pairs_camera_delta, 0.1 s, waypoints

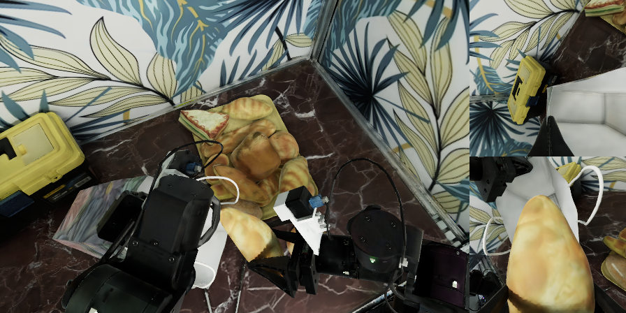R 45 145 483, -90 2 43, 35 -54 76, 71. L -157 65 463, -47 -33 82, 66 48 58, 2. Camera 774, -1 -46 -89

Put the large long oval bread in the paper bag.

R: position x=+0 y=-8 z=-9 rotation rx=+1.2 ry=-1.7 rz=+1.6 grip=-2 | L: position x=+0 y=+0 z=+0 rotation rx=+0.3 ry=+0.1 rz=-0.5 grip=-2
